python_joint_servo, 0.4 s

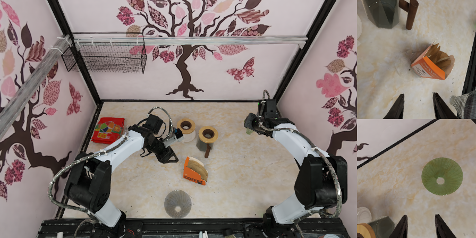R joints 2 90 67 -26 2 26, 426 -296 173, 66 -1 -75, -32 -91 -27, 37. L joints -25 91 64 -45 35 29, 267 78 132, 0 -62 -79, -86 -40 31, 37. Camera -152 57 885, 65 0 -76, 0 -100 0
right.servo_j([0.038, 1.571, 1.174, -0.458, 0.036, 0.461])
right.gripper.move(0.037)
left.servo_j([-0.430, 1.588, 1.122, -0.788, 0.607, 0.513])
left.gripper.move(0.037)

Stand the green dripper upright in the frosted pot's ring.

right.servo_j([-0.128, 1.565, 1.042, -0.231, -0.068, 0.463])
right.gripper.move(0.036)
left.servo_j([-0.426, 1.436, 0.986, -0.903, 0.735, 0.622])
left.gripper.move(0.036)
